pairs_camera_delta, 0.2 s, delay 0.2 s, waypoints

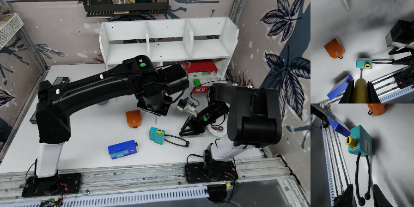R 117 118 726, -71 58 40, 30 -26 92, 31. L 5 25 638, 9 34 94, 94 29 -20, 19. Camera 712, -1 -65 -76

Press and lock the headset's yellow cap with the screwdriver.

R: position x=-1 y=+3 z=-8 rotation rx=-2.2 ry=-1.6 rz=+2.0 grip=+1 | L: position x=+4 y=-2 z=+5 rotation rx=-1.4 ry=+0.0 rz=-1.9 grip=-19
